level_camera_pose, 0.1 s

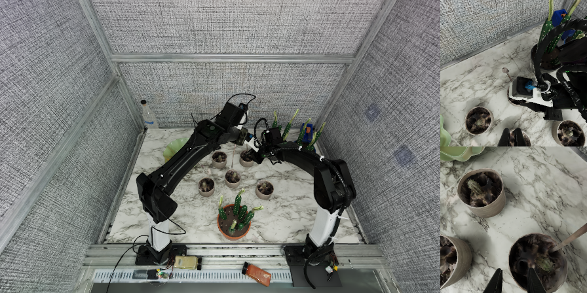R 153 757 574, -58 72 39, 57 0 82, 24. L 83 552 531, 40 66 64, 85 -2 -52, 6. Camera 876, 0 77 64, 100 -1 0
R538689394442572539557500582024 L521638383540566564585498448006

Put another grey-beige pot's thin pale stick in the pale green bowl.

R540693391436573525543507590024 L520640372537573558580507440000
